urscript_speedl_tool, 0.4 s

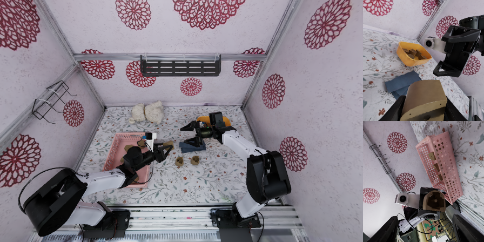R 16 593 396, -96 28 3, 25 89 -39, 71. L -71 628 353, 79 12 61, 55 -57 -61, 44. Camera 799, 0 77 64, 100 0 0

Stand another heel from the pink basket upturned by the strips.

speedl(in_tool([-0.003, 0.004, 0.014, -0.01, -0.01, 0.03]), a=5) # right
rq_move(46) # right
speedl(in_tool([-0.009, -0.008, 0.024, -0.08, 0.04, 0.05]), a=5) # left
rq_move(168) # left
